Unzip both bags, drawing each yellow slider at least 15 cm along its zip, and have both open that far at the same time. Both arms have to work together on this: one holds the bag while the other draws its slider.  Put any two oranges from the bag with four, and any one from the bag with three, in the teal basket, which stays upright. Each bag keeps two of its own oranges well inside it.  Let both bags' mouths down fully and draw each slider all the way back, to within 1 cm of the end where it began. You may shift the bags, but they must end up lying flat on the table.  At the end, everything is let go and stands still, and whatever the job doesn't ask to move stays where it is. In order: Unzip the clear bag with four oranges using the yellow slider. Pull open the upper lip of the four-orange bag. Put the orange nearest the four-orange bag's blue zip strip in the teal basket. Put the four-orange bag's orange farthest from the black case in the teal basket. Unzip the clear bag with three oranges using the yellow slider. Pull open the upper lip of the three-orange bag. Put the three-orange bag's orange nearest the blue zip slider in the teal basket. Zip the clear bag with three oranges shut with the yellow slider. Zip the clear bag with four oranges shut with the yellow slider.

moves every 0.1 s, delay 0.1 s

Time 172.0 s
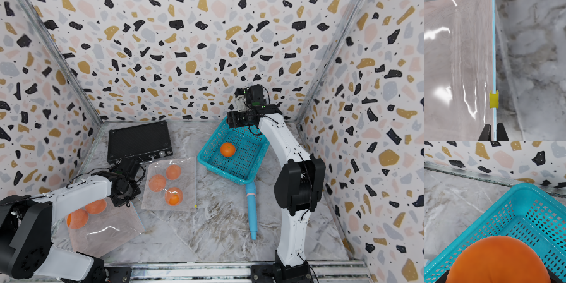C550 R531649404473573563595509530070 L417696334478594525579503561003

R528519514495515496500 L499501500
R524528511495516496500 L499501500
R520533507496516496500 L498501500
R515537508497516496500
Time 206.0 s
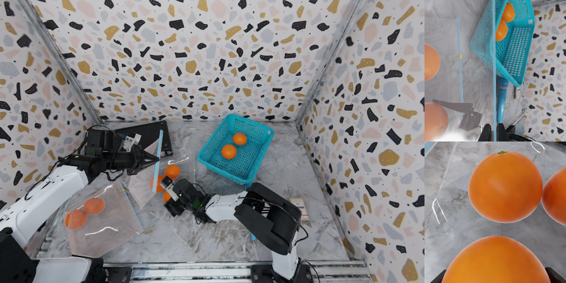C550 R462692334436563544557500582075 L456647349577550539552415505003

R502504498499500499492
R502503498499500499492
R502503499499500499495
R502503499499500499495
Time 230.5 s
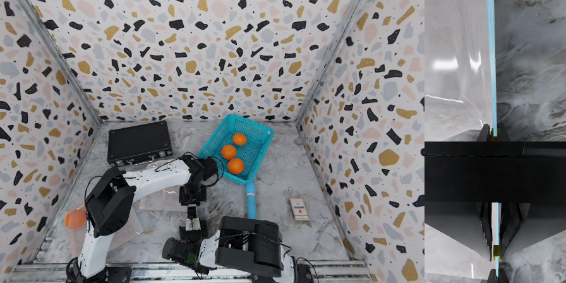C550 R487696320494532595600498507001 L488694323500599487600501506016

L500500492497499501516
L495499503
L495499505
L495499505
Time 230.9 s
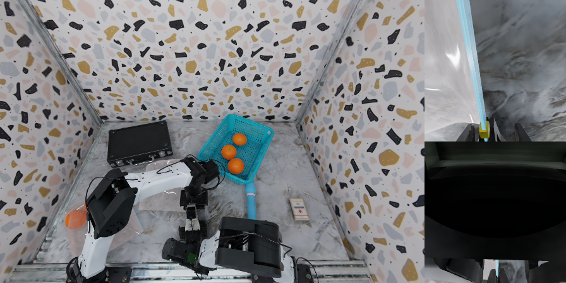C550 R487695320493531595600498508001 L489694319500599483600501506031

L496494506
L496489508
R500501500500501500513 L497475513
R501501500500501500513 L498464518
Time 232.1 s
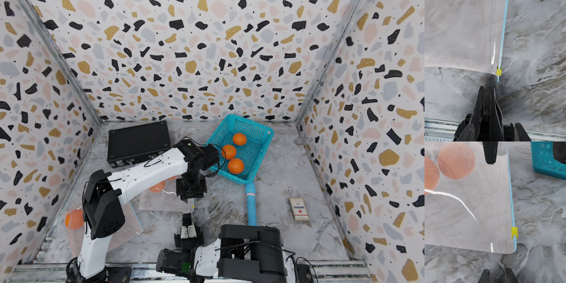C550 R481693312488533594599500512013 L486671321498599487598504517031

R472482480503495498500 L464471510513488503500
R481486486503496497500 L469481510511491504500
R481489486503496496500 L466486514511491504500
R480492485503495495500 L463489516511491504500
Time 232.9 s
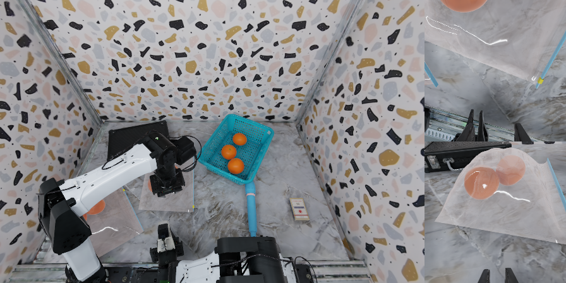C550 R463684301476532592597505524013 L466661323494600498593506537031

R469493481503493493500 L457487520513491503500
R476495484503494493500 L465487519513493502500
R475495483503493493500 L466489519513494503500
R474496483503493493500 L465493519512494503500
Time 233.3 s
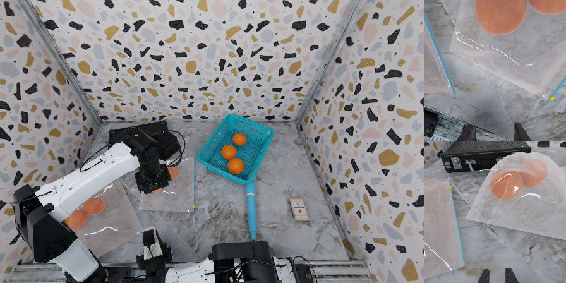C550 R453681295471531590595504529013 L455659326492600504589505546031

R467495480503491493500 L458495521512493504500
R475497483502493494500 L466495519511495503500
R484502489502491494500 L469502519511498503500
R491507493501489494500 L469510519511499503500
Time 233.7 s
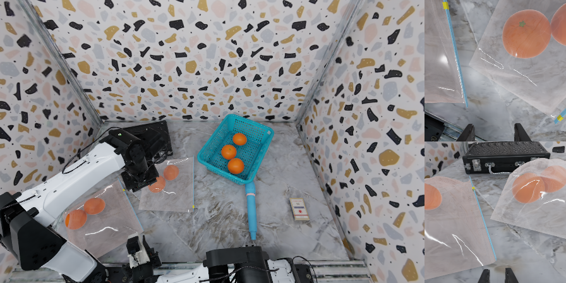C550 R444677290465530589593503536013 L444659328489599507584505555031

R492510494501486495500 L463517521510499503500
R500512500501484496500 L461519524511499503495
R506510505500483499500 L464520526512500503495
R510505510500483502500 L466522526512501503500
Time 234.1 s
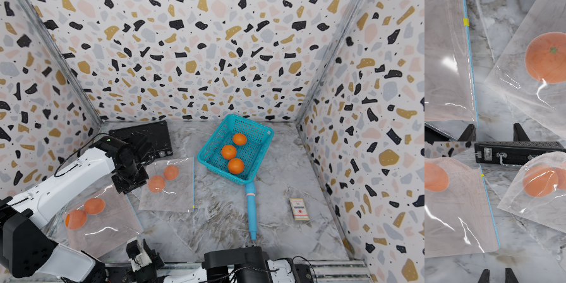C550 R447686290457534584588494548013 L432668330487599507580506559027

R502494510500487505500 L476514525512502502500
R493491508500489507500 L477511525512502502500
R488491505500490507500 L479509525512503502500
R491495505500492506500 L477510522511502503500
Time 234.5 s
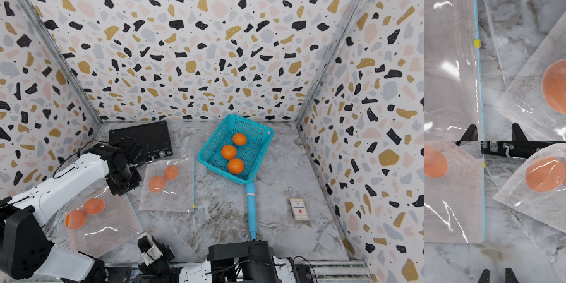C550 R449688293448534579583496556013 L425675332487599509579505561027

R493498506500494504500 L479509520509502503500
R494500506500495503500 L482505519509502503500
R496502504501495501500 L485502519509502504500
R497506504501496500500 L486502516508502504500
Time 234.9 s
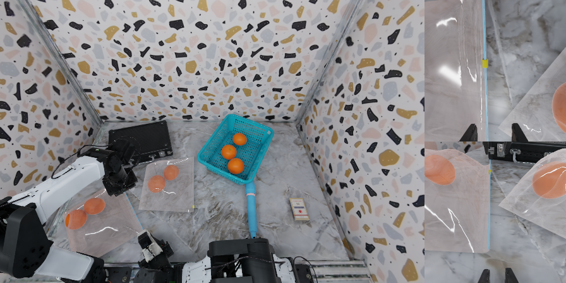C550 R448687295444532577581499559013 L420679334487598512579503562027

R498507503501497499500 L487502515508502504500
R497509503 L486502514507501504500
R497509504 L486502514507501504500
R496508504 L487502514507501504500
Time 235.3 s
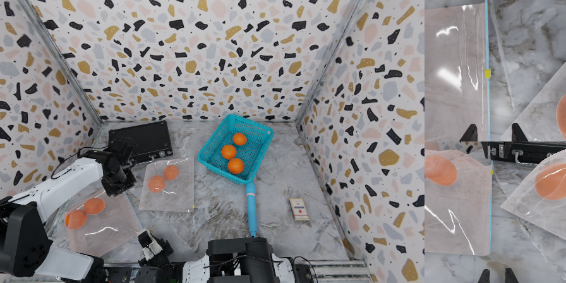C550 R447688295443532576580499560013 L418681335487598513579502562027

R496506504 L488502513506501504500
R496504503 L490500512506502504500
R496502502 L491498512506502504500
R496501502 L492498511505502504500
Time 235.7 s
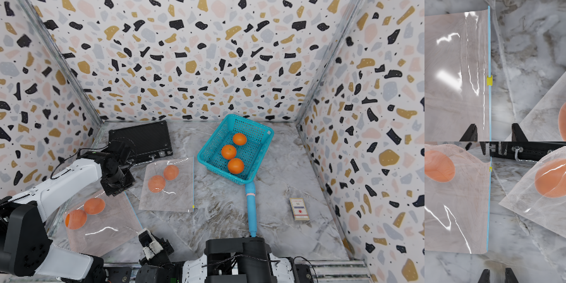C550 R447690296444532576580498560013 L417682336487598514579501562027

R496501502 L492498510505501504500
R496502502 L492498510505501504500
R497502501 L492498510505501504500
R497500500 L494498508504501503500
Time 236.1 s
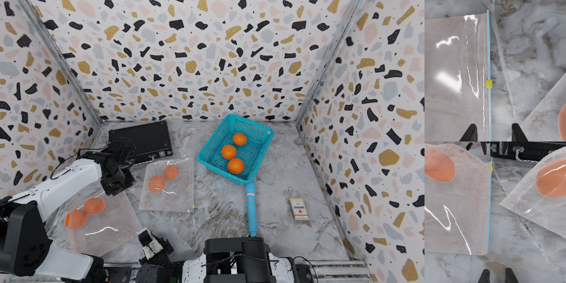C550 R447690297443532576580498561013 L416682337486598516579501561027

R498498499 L496498506503501502500
R498498500 L498498503
L499499501
hold
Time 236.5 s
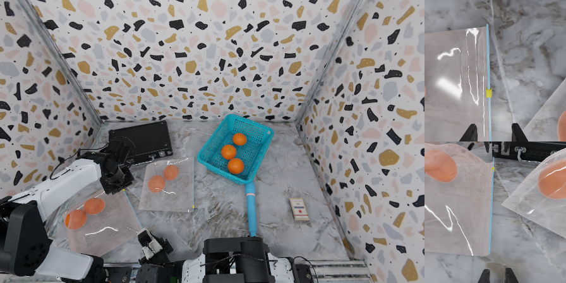C550 R446690296442532575579498561013 L415681339484597518580502560027

hold
hold
hold
hold
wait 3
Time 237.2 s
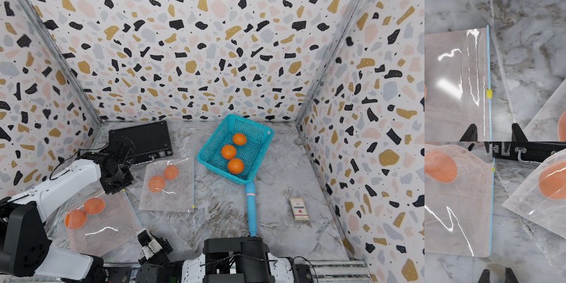C550 R446690297442532575579498561013 L415681339484597519580501561027

hold
R499502501 L499503500
R497504502 L499506501
R493507504 L497515502
R491510505 L497520504
R492508503 L498519505
R493505503 L499519507
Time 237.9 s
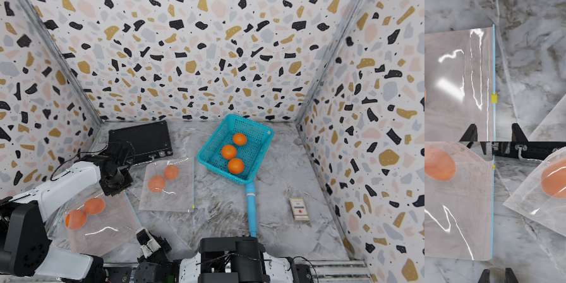C550 R444693298443532576580498560013 L413685338484597519579502561027

R493502504 L499518507
R492501504 L499519506
R494502504 L499517504
R495502503 L500515504
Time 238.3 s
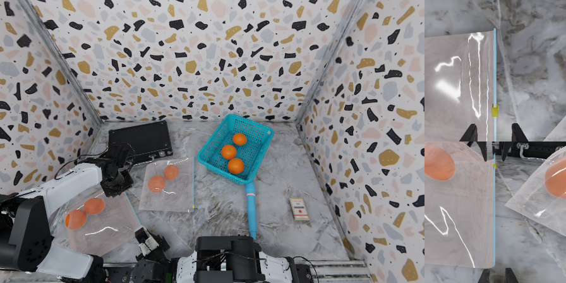C550 R442694300443532576580498560013 L412689339484597519579501561027

R495501503 L500515504
R494500504 L500515503
R495500503 L501514503
R496500503 L501512502
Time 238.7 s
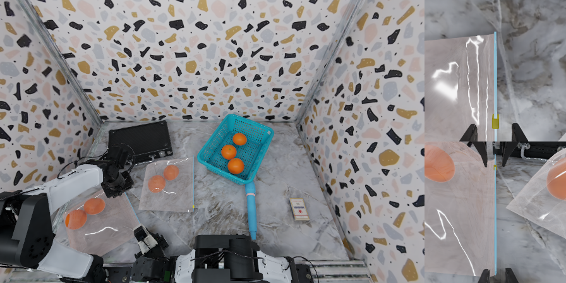C550 R441694301443532576580498560013 L412691339483597520579501561027

R497501502 L501512502
R497500501 L501511501
L502510500
L502508501
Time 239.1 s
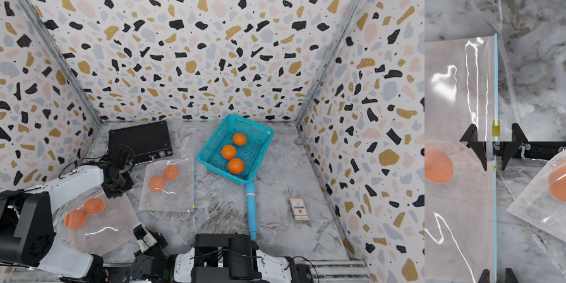C550 R440694302443532576580499560013 L411692340483597520579501561027

L502507500
L502507500
L502507500
L502506500
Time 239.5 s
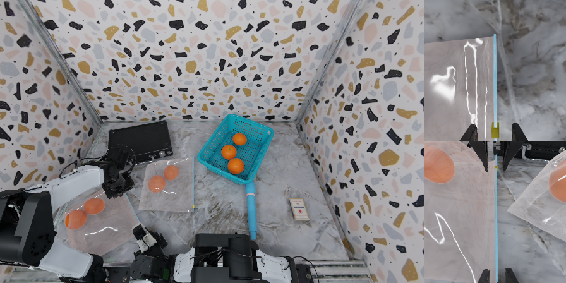C550 R440694302443532576579498561013 L412693340484597520579501561027

L502504500
hold
hold
hold
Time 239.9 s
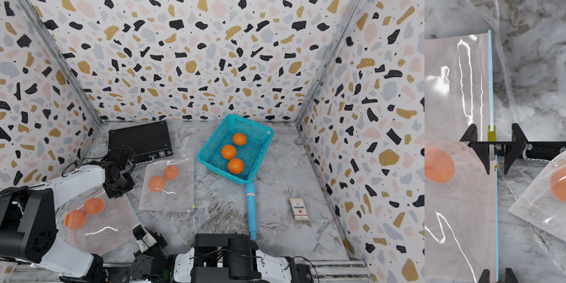C550 R440694302443532575579498561013 L412694340484597519580501561027

R500500500500499500495 L500500500500499500495
R501501500500499500495 L500500500500499501495
R501501500500500500495 L500500500500499501492
R502501500500500500495 L500499500500500500492
R502502500500500499495 L500499500500500500492
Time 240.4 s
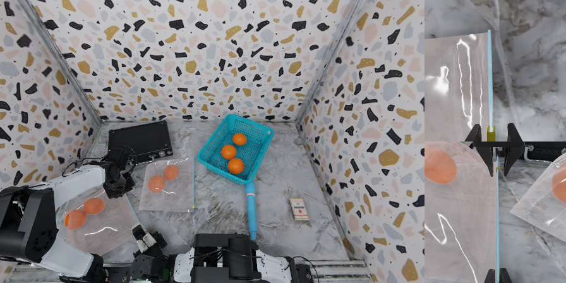C550 R440694301442531575579499562002 L412695340484597518580501561016

R502502500 L500499500500500501493
R502502500 L500499500500500500494
R502502500 L500499500500500500495
R502502499 L500499500500499500495
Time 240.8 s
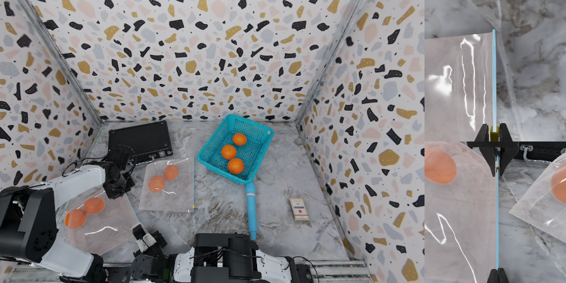C550 R440694302442531575579499561001 L412694340484597518579502561006

R502502499500500499506 L501499500500500500495
R502502499
R501502499
R501502499
R501501499 L500499500500499500506
hold
R501502500
R501501500
hold
hold
hold
hold
L500499502
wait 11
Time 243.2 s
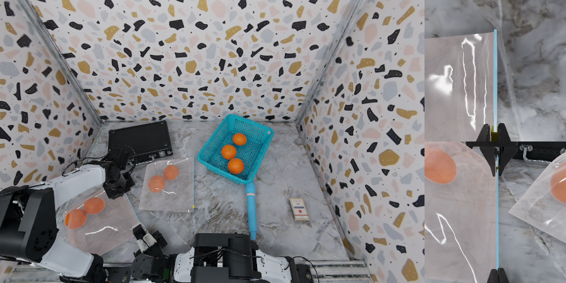C550 R440694302442531575579499561001 L412694340484597518579502562005

R501500500 L503499496499501499500
R500499500 L507499491498501498500
L516498479494501495500
L524498468491500492500
L529498458489500490500
R499499499 L531498451487500488500
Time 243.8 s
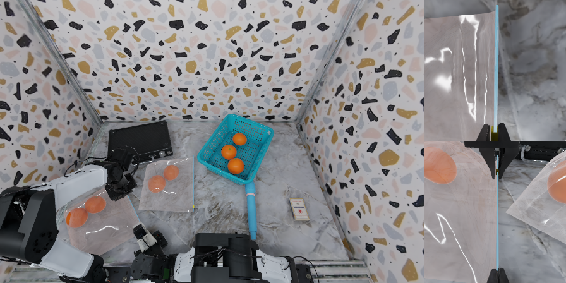C550 R441693302444531576580499560001 L416694336486598514579502561005

R498500498 L524500457488500490500
R498501498 L525501455486500489500
R498502498 L527501453485500489500
R498501498 L524501457487501490500
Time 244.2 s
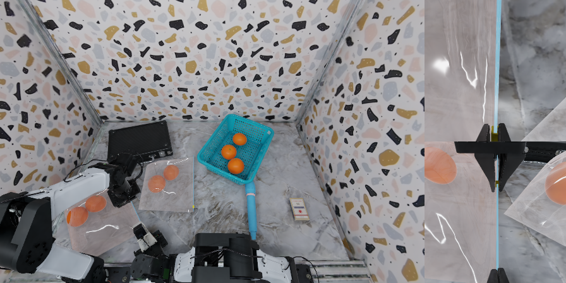C550 R441693302444531577580498560001 L423694327493600506579502561006

R498501498 L526500454486500489500
R498500499 L526500454486500488500
R498500499 L525499457487500489500
R498500499 L523499459488500489500
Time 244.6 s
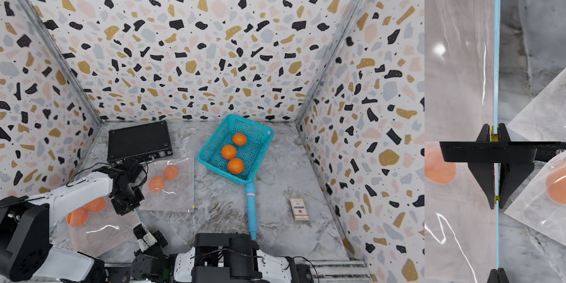C550 R441693302444531576580498560001 L429694318498600498579503561006

R498500499 L521499463490500490500
L519499466491500491500
L518499469492500491500
L516498473492500492500
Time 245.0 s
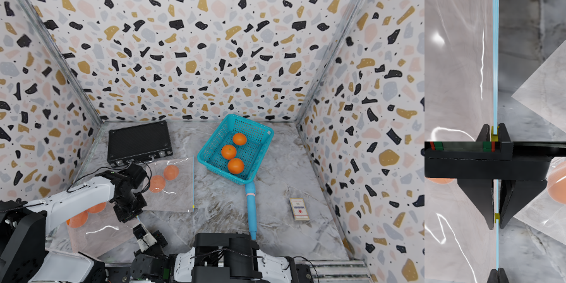C550 R440693302443532576580498560001 L433694312501600493579503561006

L514498476493500492500
L513498478494500493500
L513499478495500493500
L513498478495500493500
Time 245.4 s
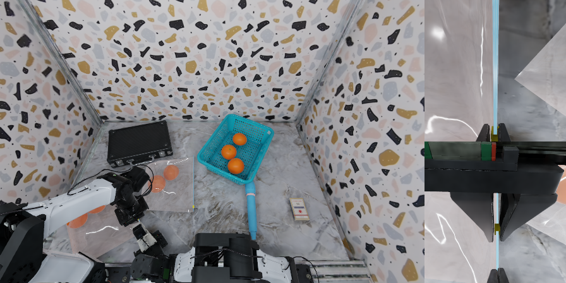C550 R440693302443532576579498561001 L435694309502600491579504561006

L513498478495500493500
L511498481495500493500
L509499484495501493500
L508499486495501493500
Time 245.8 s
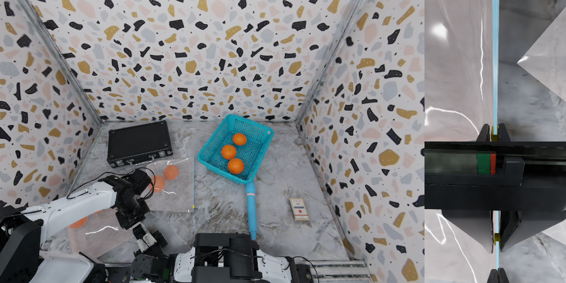C550 R440693302443532576579498561001 L437694307502600491579504562006

L508499486495501493500
L508499486495501493500
L508499486495501493500
L507499488496501494500
L505499491496501495500
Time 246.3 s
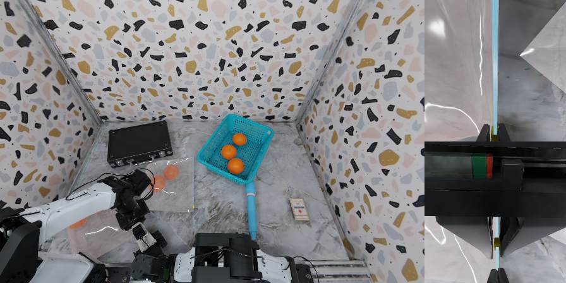C550 R440693302442532575579498561001 L437694306504599490579503562005

L505499492496501496500
L505499492496501496500
L505499493497501496500
L505499493497501496500
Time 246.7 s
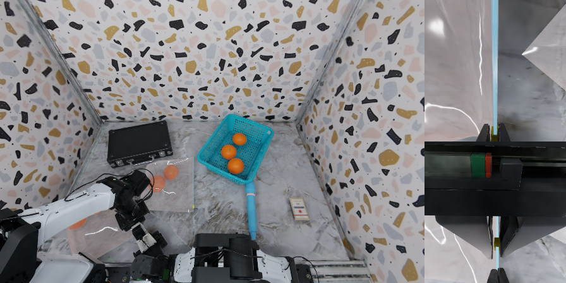C550 R440693302442532575579498561001 L437694306505599490579502562005

L505499493496501496527
L505499493496501497527
L501500497499501500516
L494503504502502505500
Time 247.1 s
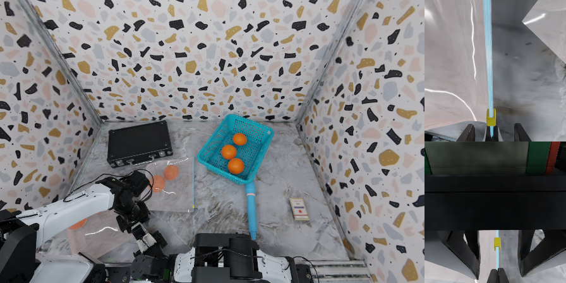C550 R440693302442532575579498562001 L441693302514598483579500562031

L491503507504501506500
L491503508504501506500
L491499508504501505500
L491494509503500504500
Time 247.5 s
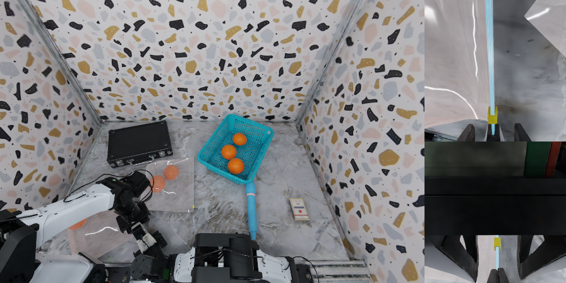C550 R440693302442532575579498562001 L440693302512598484579500562031

R501500501500501501514 L490482512503501504500
R501500501500501501513 L488471515503501503500
R505496497500501501508 L488461516504501503500
R509493494 L486457513504501504500
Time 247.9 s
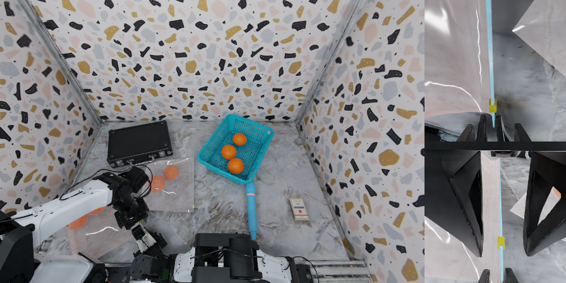C550 R440695301442534574578496562013 L439686307511599487579499562031

R507490495500501503500 L488469505502501505500
R515474497498502504500 L487469503503501507500
R521457497496502505500 L486467503506500510500
R523446502494502506500 L488470505507500509519
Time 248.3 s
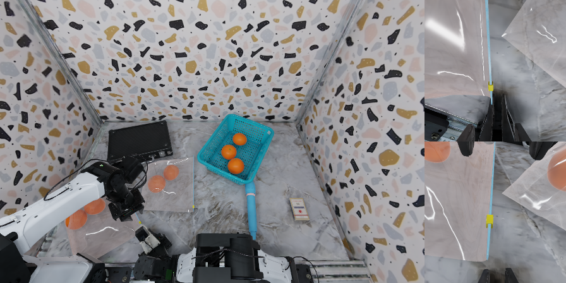C550 R447696301446540574578490562013 L436676309507599491579500561031

R518446506493503506500 L490477505507500507519
R515459507493502504500 L491488502504499506510
R516474509494502501500 L493492502502499505500
R515481509495502501500 L495492504503498504500
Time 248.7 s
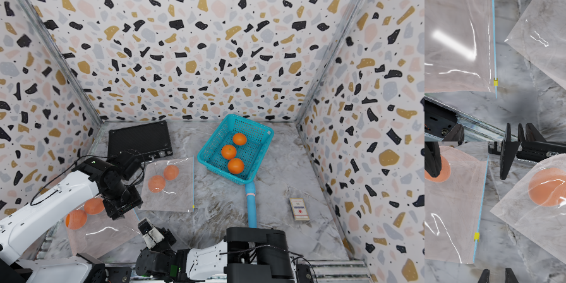C550 R451683301445543572577494563013 L435670310502600495580501560050

R511483506496502502500 L497492505504498503500
R508481505496502504537 L498494504503498503500
R506479505497503506537 L498495504503499502500
R506477506497503507519 L498495505503499502500
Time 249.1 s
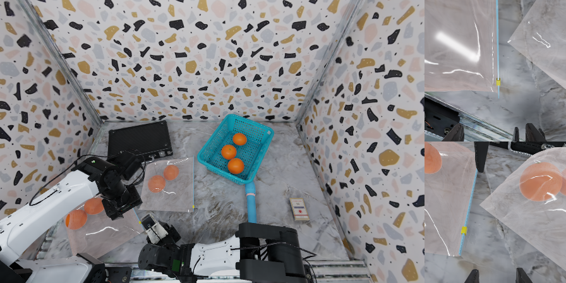C550 R455682302447549570577492563049 L434670310501600496580502560050

R505476507498503507500 L498495505503499501500
R504475507498503507500 L498496505503499501500
R504476507498503507500 L499496504503499501500
R502478505499503508500 L499498503
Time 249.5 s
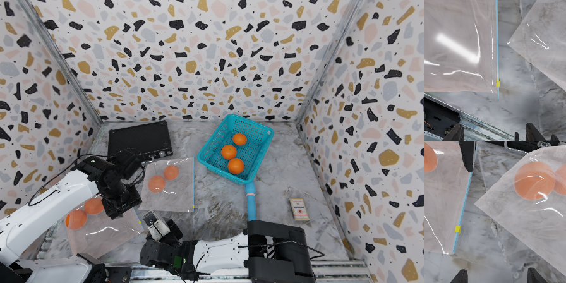C550 R457681304449552569577492563049 L434669310500600498580502560050

R499478504499503509500 L499499502
R497479504500503509500
R497479504500503509500
R496478504500503510500
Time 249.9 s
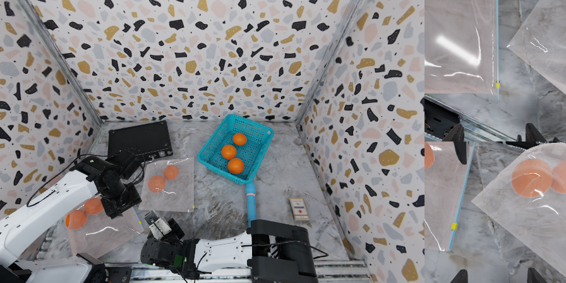C550 R458681304450553568577491563049 L434668311499600499579502561050

R495477504500503511500
R495479504500502510500
R496485503501502508500
R497492502501501505500
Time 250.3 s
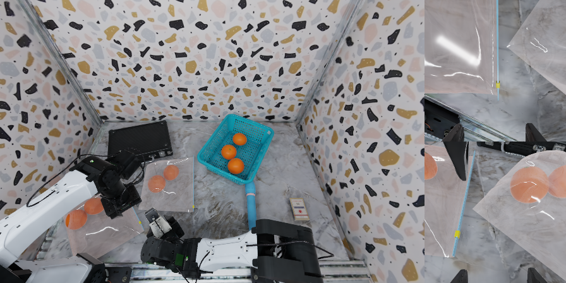C550 R457676304447549569578497562049 L434668311499600499579501561050

R499498501
hold
R501502501
R502502501
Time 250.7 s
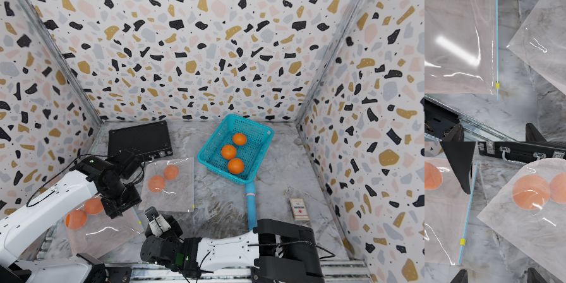C550 R456674304446547569579500562049 L434668311499600499579501561050

R503503500
R503503500
R502503500
R501502500
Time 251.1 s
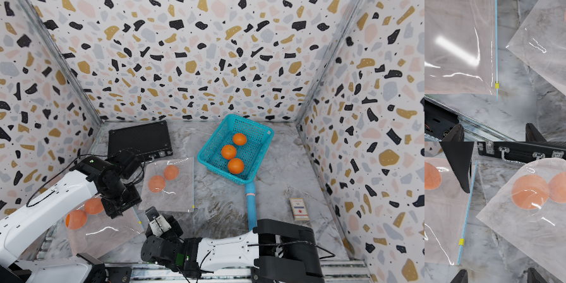C550 R456675305446547570579499562049 L434668311499600499579501561050

hold
hold
hold
hold
